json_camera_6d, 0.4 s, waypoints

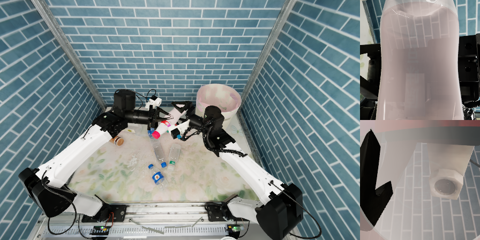R -25 -38 589, -83 -42 37, 0 -66 -76, 94. L -44 0 549, 97 10 21, 23 -52 -82, 45. Camera 797, 1 -64 -77
{"right": {"position": [-0.025, -0.038, 0.589], "rotation": [-0.560, 0.628, -0.541, -0.005, -0.655, -0.756], "gripper": 0.094}, "left": {"position": [-0.044, 0.000, 0.549], "rotation": [-0.030, -0.850, 0.526, 0.234, -0.517, -0.823], "gripper": 0.045}}

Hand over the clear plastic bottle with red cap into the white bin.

{"right": {"position": [-0.025, -0.040, 0.588], "rotation": [-0.565, 0.626, -0.537, 0.001, -0.651, -0.759], "gripper": 0.095}, "left": {"position": [-0.044, 0.000, 0.549], "rotation": [-0.032, -0.850, 0.525, 0.235, -0.517, -0.823], "gripper": 0.027}}
